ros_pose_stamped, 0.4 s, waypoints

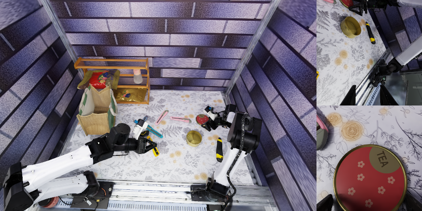R 429 -362 15, 44 46 -77, 71 -71 -2, 93. L 161 -4 214, 22 -86 -46, -46 -50 73, 32. Camera -115 -42 849, 63 3 -77, 3 -100 0
right_pose: {position: {x: 0.4289, y: -0.3620, z: 0.0145}, orientation: {x: -0.872, y: -0.357, z: -0.307, w: 0.137}}
right_gripper: {position: 0.0933}
left_pose: {position: {x: 0.1614, y: -0.0038, z: 0.2138}, orientation: {x: 0.840, y: -0.152, z: 0.214, w: 0.475}}
left_gripper: {position: 0.0318}

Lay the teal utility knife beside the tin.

right_pose: {position: {x: 0.4307, y: -0.3612, z: 0.0195}, orientation: {x: -0.867, y: -0.361, z: -0.315, w: 0.132}}
right_gripper: {position: 0.0938}
left_pose: {position: {x: 0.1605, y: -0.0030, z: 0.2118}, orientation: {x: 0.841, y: -0.153, z: 0.212, w: 0.473}}
left_gripper: {position: 0.0312}
